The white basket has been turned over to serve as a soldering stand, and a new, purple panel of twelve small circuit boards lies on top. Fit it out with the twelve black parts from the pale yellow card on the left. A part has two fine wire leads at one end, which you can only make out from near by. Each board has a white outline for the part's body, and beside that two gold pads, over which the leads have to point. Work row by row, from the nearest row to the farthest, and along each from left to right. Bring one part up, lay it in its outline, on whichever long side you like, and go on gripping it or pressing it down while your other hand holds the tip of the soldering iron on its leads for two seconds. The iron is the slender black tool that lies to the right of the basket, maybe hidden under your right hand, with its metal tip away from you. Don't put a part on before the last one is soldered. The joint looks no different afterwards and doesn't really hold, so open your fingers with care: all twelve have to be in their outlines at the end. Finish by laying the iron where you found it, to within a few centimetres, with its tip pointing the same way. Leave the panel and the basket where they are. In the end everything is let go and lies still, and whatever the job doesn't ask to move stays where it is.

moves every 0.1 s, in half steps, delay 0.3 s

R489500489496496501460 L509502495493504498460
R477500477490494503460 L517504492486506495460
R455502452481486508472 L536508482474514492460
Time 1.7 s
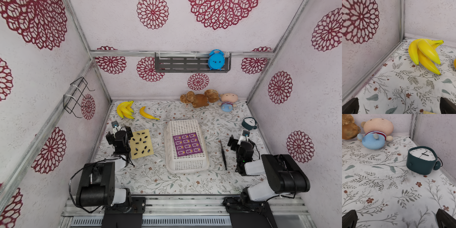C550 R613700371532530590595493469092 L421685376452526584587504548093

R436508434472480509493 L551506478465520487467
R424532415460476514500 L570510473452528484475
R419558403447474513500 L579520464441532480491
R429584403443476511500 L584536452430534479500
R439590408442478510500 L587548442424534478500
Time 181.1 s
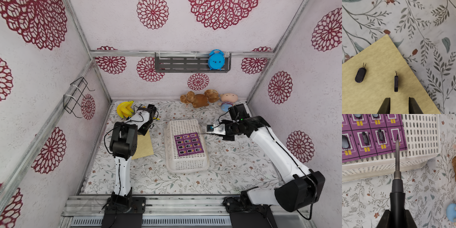C550 R565669360467587537504462592015 L451711387460591513532501595022

L492508499
L484516499
L478522502
L482522504500504500500
L488522507500506500500
L496518508502508499500
L501514507502508499500
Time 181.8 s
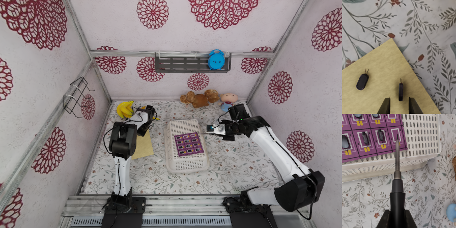C550 R565669360467587537504462592015 L448714386459591512530501595022

L502508506500506500500
L502502506
L502500506
L502498506
L502498506
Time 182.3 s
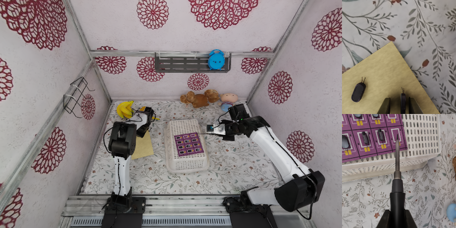C550 R565669360467587537504462592015 L447717386459591512532501595022

L502498506
L502496506
L502496506
L502496506
L502496506
L502498503
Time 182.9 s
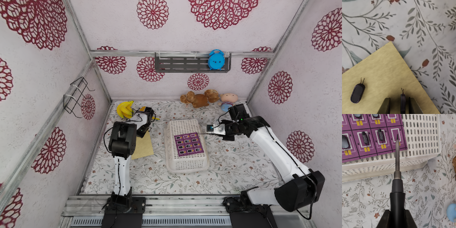C550 R565669360467587537504462592015 L447717386459590512533502594022

hold
hold
hold
L501498502500500497484
L500498500502500499484
L501498502502500499492
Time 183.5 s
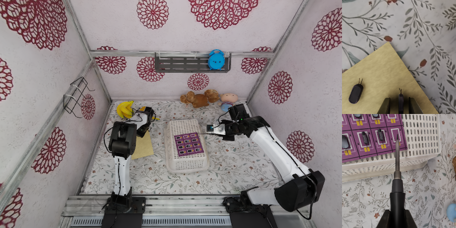C550 R565669360467587537504462592015 L447717387459590513534502594022

hold
hold
hold
hold
hold
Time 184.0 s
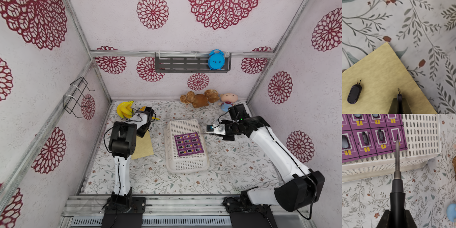C550 R565669360467587537504462592015 L447717387459590513534501594004

L500486497
L502476496
L506454495499516498500
L510432497499528498500
L525408496502552499500
L535398493502568499500
L556400484500586500500
L575410479497600500500
L596424476496608501500
